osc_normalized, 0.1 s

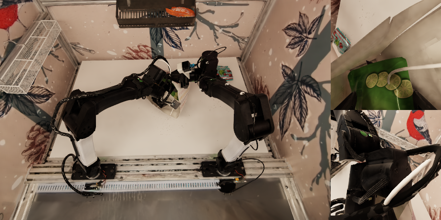R 329 -49 294, -4 100 -2, 92 5 38, 2. L 331 -70 144, 27 -58 -77, -56 55 -62, 74. Camera -182 -43 855, 52 0 -85, -2 -100 -2

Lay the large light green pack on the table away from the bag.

[0.000, 0.000, 0.003, 0.000, 0.000, 0.000, 0.99, 0.000, 0.000, 0.000, 0.000, 0.000, 0.000, -0.61]
